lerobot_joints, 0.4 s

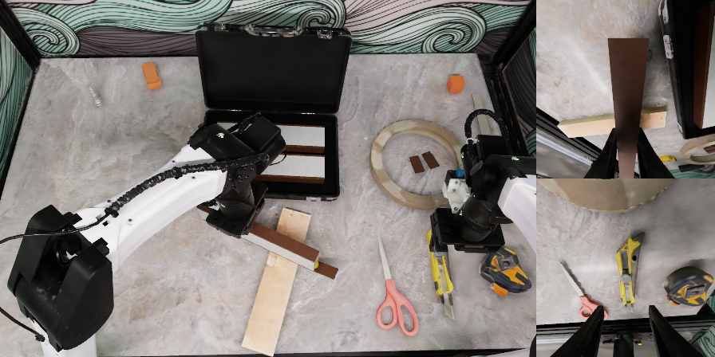R joints -5 91 60 -65 1 -2, 241 -326 79, -8 -1 -100, -4 -100 1, 55. L joints -40 113 92 -68 5 -103, 279 50 97, -3 -8 -100, 89 -46 0, 22. Camera -1 7 840, 45 0 -89, 0 -100 0
{"right_j1.pos": -4.6, "right_j2.pos": 91.0, "right_j3.pos": 60.1, "right_j4.pos": -64.8, "right_j5.pos": 0.8, "right_j6.pos": -2.3, "right_grip.pos": 59, "left_j1.pos": -39.8, "left_j2.pos": 113.1, "left_j3.pos": 91.8, "left_j4.pos": -67.9, "left_j5.pos": 4.9, "left_j6.pos": -103.1, "left_grip.pos": 24}

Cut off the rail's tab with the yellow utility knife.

{"right_j1.pos": -5.0, "right_j2.pos": 92.7, "right_j3.pos": 58.9, "right_j4.pos": -67.0, "right_j5.pos": 0.8, "right_j6.pos": -3.9, "right_grip.pos": 60, "left_j1.pos": -39.8, "left_j2.pos": 113.1, "left_j3.pos": 91.8, "left_j4.pos": -67.9, "left_j5.pos": 4.9, "left_j6.pos": -103.1, "left_grip.pos": 0}
